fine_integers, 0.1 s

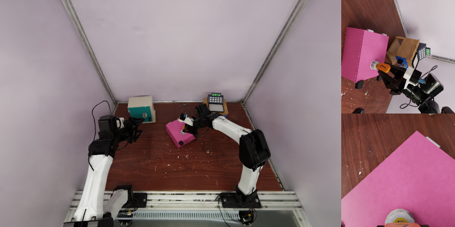R 387 -20 123, 19 68 -71, 96 -27 0, 29. L 289 221 295, 70 -56 -45, 38 -25 89, 69. Camera -112 59 873, 64 1 -77, 0 -100 -2
38678,-1991,12253,-20326,-15317,-8334,2903,28854,22149,29528,18620,9389,5323,6921

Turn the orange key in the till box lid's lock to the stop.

38678,-1991,12253,-20331,-15315,-8319,0,29040,22281,29632,18600,9345,5439,7026
